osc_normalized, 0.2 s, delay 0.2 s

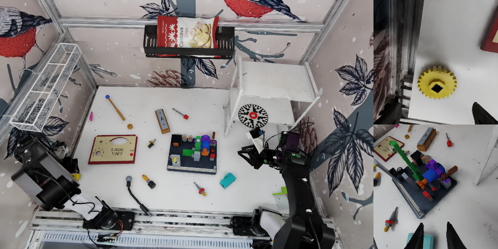R 257 -235 171, 45 68 -58, 70 -67 -25, 27. L 173 517 64, 0 0 -100, 25 -97 0, 82. Camera -108 -19 932, 54 2 -84, 4 -100 0

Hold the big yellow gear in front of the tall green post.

[0.000, 0.000, 0.000, 0.000, 0.000, 0.000, 0.40, 0.000, -0.001, -0.028, 0.000, -0.014, 0.188, -0.75]
